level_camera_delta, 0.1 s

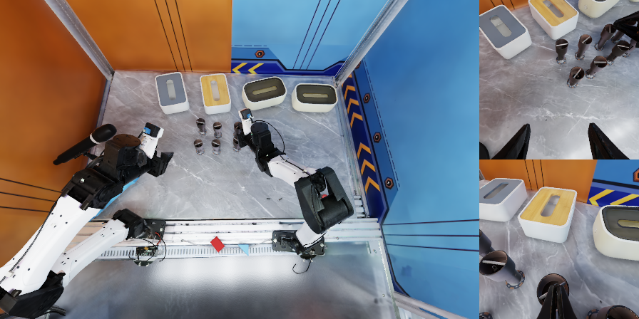R 46 742 412, -40 45 80, 89 0 45, 4. L -219 634 248, 30 71 64, 91 -1 -42, 60. Camera 849, 5 94 33, 100 -5 0

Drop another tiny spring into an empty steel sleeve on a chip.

R500500500500500500512 L500500500500500500501
